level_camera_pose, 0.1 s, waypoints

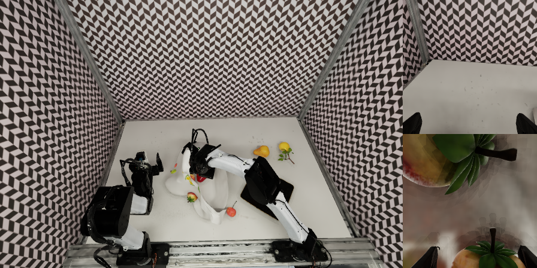R -14 866 452, -4 98 20, 97 9 -23, 76. L -265 747 476, -14 10 99, 99 -1 14, 92. Camera 889, -1 77 63, 100 2 0
R496717363496598520597509477076 L434687369486510599599499514092

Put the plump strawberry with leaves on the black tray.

R496716363495598521597510478036
